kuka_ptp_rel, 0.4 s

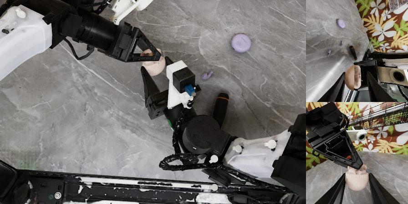R joints 63 101 24 77 34 7, 256 13 164, 87 49 1, 49 -86 -15, 49. L joints -25 95 69 -37 55 -9, 278 28 180, -11 -85 -52, -45 -42 79, 49. Camera -6 5 803, 29 2 -96, 6 -100 0

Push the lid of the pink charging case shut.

R: GRIP(44.1)
L: PTP_REL {A1 -0.43, A2 -0.23, A3 1.72, A4 -1.53, A5 0.04, A6 -0.86}
L: GRIP(49.9)
